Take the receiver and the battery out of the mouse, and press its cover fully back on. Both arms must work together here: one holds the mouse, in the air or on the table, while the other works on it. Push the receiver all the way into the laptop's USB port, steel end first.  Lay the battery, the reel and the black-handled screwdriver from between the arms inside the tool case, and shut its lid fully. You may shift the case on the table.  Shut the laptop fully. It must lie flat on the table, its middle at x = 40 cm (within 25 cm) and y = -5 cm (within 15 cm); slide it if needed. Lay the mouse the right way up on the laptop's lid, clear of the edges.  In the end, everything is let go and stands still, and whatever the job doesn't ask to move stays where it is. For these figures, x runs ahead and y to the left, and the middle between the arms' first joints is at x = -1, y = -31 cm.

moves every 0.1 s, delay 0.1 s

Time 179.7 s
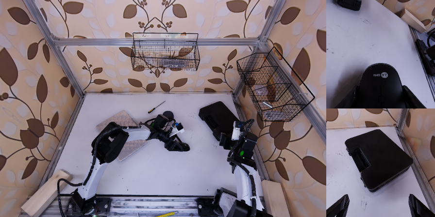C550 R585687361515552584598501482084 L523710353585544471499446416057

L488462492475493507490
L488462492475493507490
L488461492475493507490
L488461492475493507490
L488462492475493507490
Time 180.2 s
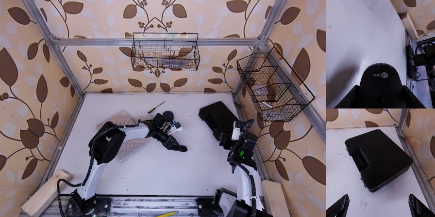C550 R585687361515552584598501482084 L519707350582546465516424437058

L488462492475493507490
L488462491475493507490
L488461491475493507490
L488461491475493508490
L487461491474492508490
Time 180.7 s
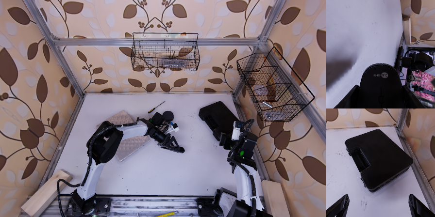C550 R585687361515552584598501482084 L515705348579547460534413465058

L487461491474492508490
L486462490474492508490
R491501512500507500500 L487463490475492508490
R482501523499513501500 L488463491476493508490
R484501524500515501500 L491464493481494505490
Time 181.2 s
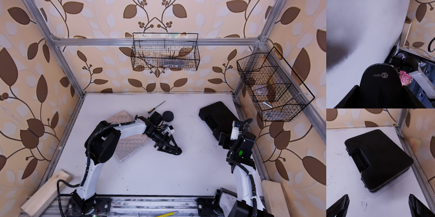C550 R582688363515553584598500482084 L512702345576546454550413496058

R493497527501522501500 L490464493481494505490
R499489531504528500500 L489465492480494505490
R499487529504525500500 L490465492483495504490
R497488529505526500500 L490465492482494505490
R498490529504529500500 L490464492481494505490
